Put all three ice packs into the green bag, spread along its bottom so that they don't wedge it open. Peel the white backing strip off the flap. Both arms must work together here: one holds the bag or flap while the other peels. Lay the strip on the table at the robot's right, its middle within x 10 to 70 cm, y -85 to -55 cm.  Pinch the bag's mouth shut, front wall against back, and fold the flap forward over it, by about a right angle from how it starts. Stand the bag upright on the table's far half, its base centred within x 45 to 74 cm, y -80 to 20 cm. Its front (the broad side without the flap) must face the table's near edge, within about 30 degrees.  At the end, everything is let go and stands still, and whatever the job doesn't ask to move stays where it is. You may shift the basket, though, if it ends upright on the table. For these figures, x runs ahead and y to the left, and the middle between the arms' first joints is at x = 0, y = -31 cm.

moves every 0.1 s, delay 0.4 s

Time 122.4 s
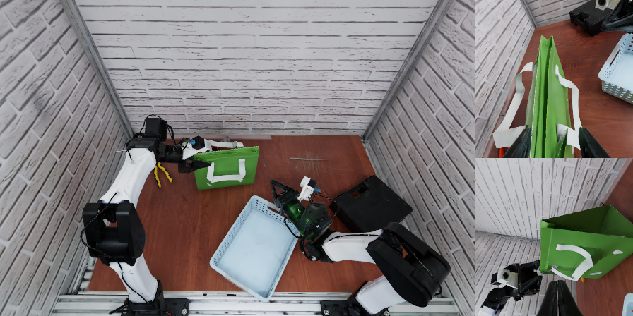C552 R530674362449495586510599512000 L477664380583549527513531406046

L500502501
L500502501
L500502501
L502502502500499502500
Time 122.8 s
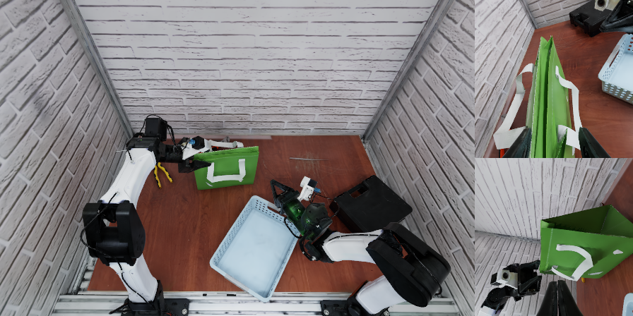C552 R530674362449495586510599512000 L477664380583548527512532406046

L505502503499499503500
L511502506499498507500
L515502509498496511500
L521507509495495513500
L521513509493493515500
L519519509491491515500
L518521508491490516500
L517521508492490515500
